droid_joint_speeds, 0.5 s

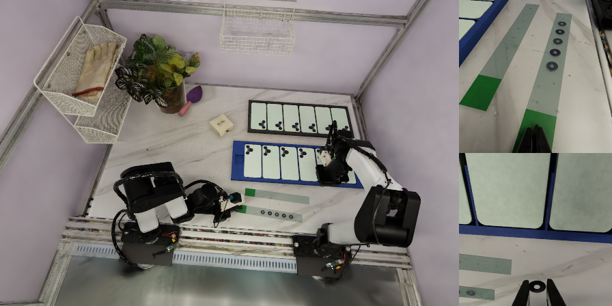R joints -4 82 53 -63 0 -9, 219 -315 74, -3 1 -100, 9 -100 -1, 14. L joints -60 101 9 60 17 11, 118 -3 14, 16 -86 -49, -98 -18 -1, 2. Camera -158 34 919, 49 1 -87, 7 -100 2

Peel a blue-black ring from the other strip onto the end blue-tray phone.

[-0.23, 0.49, 0.50, -0.02, -0.01, -0.23, 1.00, 0.00, 0.00, 0.00, 0.00, 0.00, 0.00, 0.96]
